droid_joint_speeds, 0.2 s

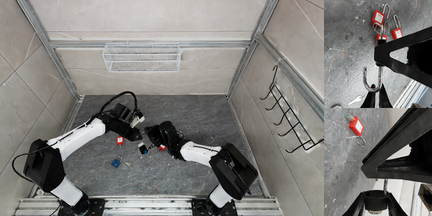R joints 41 91 44 22 -8 -94, 329 11 158, 59 69 -41, 26 32 91, 32. L joints -29 94 73 -46 27 -2, 292 53 154, 8 -56 -82, -55 -71 43, 8. Camera -120 -65 880, 65 0 -76, 0 -100 0

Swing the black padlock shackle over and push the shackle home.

[-0.03, 0.00, 0.02, -0.07, -0.11, -0.05, 1.00, -0.01, 0.01, 0.03, -0.02, 0.00, 0.00, 1.00]
